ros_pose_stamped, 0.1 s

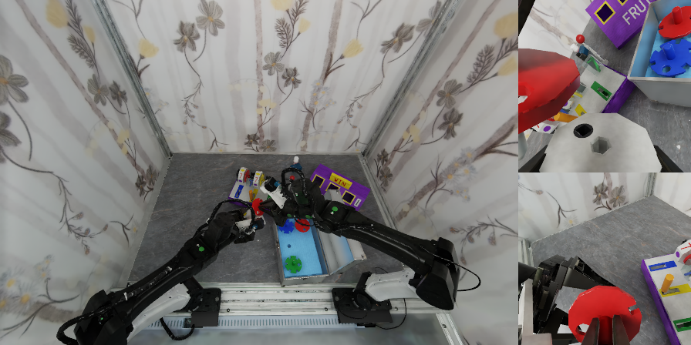R 238 52 272, 34 81 -48, 89 -45 -13, 12. L 237 97 186, 68 -58 -45, -71 -37 -60, 75. Camera -127 73 901, 63 -1 -77, -1 -100 1
right_pose: {position: {x: 0.2385, y: 0.0518, z: 0.2718}, orientation: {x: -0.748, y: -0.422, z: -0.406, w: 0.313}}
right_gripper: {position: 0.0123}
left_pose: {position: {x: 0.2369, y: 0.0974, z: 0.1857}, orientation: {x: -0.639, y: 0.562, z: -0.525, w: 0.009}}
left_gripper: {position: 0.0745}

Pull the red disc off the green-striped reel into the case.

right_pose: {position: {x: 0.2375, y: 0.0500, z: 0.2598}, orientation: {x: -0.759, y: -0.425, z: -0.388, w: 0.305}}
right_gripper: {position: 0.0000}
left_pose: {position: {x: 0.2397, y: 0.0965, z: 0.1928}, orientation: {x: -0.636, y: 0.556, z: -0.535, w: 0.009}}
left_gripper: {position: 0.0341}
